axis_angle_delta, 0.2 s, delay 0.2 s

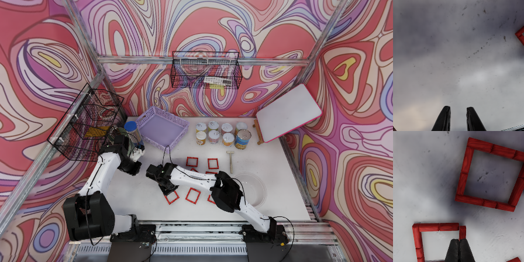R 206 144 38, 16 4 -99, 59 -80 6, 0. L 261 325 122, 15 -6 -99, -36 -93 0, 19. Camera -101 17 896, 63 0 -78, 0 -100 1

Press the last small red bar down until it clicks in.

right position: -0.2 -0.6 -2.9; rotation: -0.88 0.47 0.01 2.3
left position: 0.0 0.0 0.0; rotation: 0.95 0.29 -0.10 0.1; gripper: 1.9
